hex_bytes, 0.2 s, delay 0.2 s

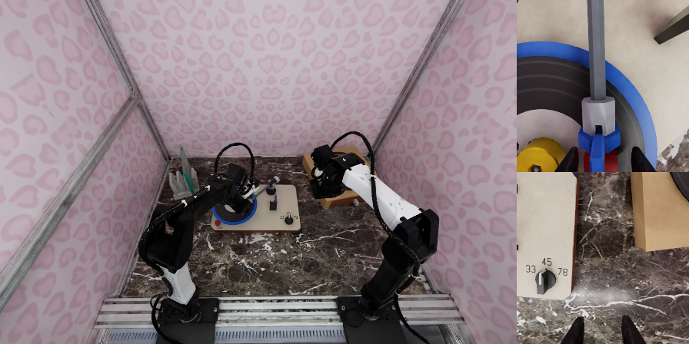R 230 696 469, -2 97 24, 100 0 10, 29. L -71 788 473, 25 94 22, 69 -1 -73, 41. Camera 888, -1 76 65, 100 1 0

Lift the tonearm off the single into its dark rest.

800800800800800800B198057FE8017FE7FF7F7A84
